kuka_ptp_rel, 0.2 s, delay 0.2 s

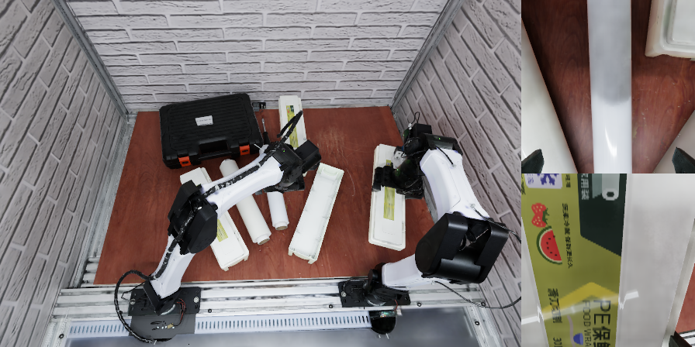R joints -14 86 74 -75 0 2, 265 -369 145, 5 -1 -100, -29 -96 0, 88. L joints -53 123 114 -71 -18 -57, 313 -31 120, 33 6 -94, 10 -99 -3, 97. Camera -98 44 878, 51 -3 -86, -4 -100 1

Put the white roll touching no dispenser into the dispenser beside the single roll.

R: GRIP(46.9)
L: PTP_REL {A1 0.21, A2 0.11, A3 0.22, A4 -0.03, A5 0.28, A6 0.03}
L: GRIP(97.2)
